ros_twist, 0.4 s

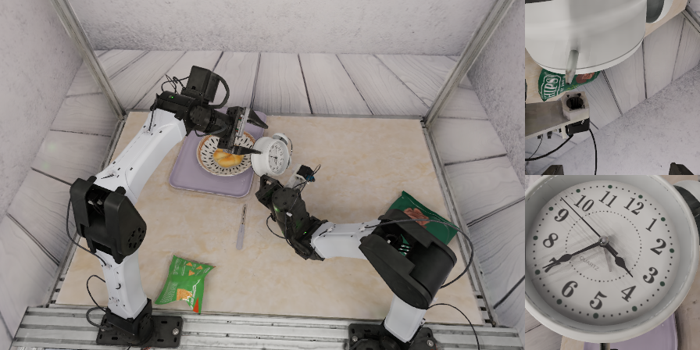R 372 13 143, 88 39 -25, 0 -53 -85, 6. L 406 30 275, 12 -82 -56, 82 -23 52, 59. Camera -96 -1 867, 55 3 -83, 4 -100 0

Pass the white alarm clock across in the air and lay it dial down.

right_twist: {linear: {x: 0.000, y: -0.001, z: -0.001}, angular: {x: 0.00, y: 0.00, z: 0.01}}
right_gripper: {position: 0.000}
left_twist: {linear: {x: 0.003, y: -0.020, z: -0.013}, angular: {x: 0.00, y: 0.00, z: 0.01}}
left_gripper: {position: 0.060}
